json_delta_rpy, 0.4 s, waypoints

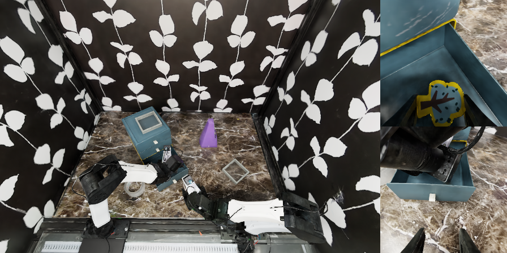R 160 -54 99, 69 48 -54, 57 -82 1, 44. L 329 53 38, 73 2 -68, 5 -100 2, 56. Camera -124 -57 904, 64 -1 -77, 1 -100 2

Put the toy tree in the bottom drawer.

{"right": {"position": {"x": 0.1, "y": 0.2, "z": 0.2}}, "left": {"position": {"x": -0.9, "y": 7.7, "z": -9.9}, "rotation": {"roll": 2.1, "pitch": 0.5, "yaw": 0.4}, "grip": 0.16}}
